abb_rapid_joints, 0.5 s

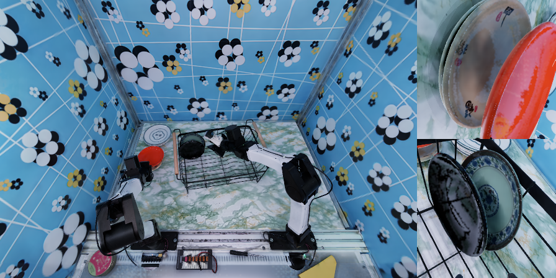R joints 35 111 80 -3 -18 -28, 423 52 157, 47 70 -53, 88 -42 23, 30. L joints 20 76 31 0 11 -81, 335 387 76, 72 4 -69, 69 8 72, 5. Camera -134 56 882, 64 1 -77, 0 -100 -1
T_ROB_R: MoveAbsJ [34.9,111.0,80.0,-3.0,-17.6,-27.7], vmax, fine, tool0;
T_ROB_R: g_MoveTo 30.2;
T_ROB_L: MoveAbsJ [20.2,75.8,31.5,0.3,11.4,-80.6], vmax, fine, tool0;
T_ROB_L: g_MoveTo 4.7;

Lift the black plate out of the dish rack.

T_ROB_R: MoveAbsJ [35.6,112.8,80.6,-1.0,-18.1,-30.6], vmax, fine, tool0;
T_ROB_R: g_MoveTo 29.8;
T_ROB_L: MoveAbsJ [21.0,76.7,29.8,6.9,10.1,-82.1], vmax, fine, tool0;
T_ROB_L: g_MoveTo 0.0;
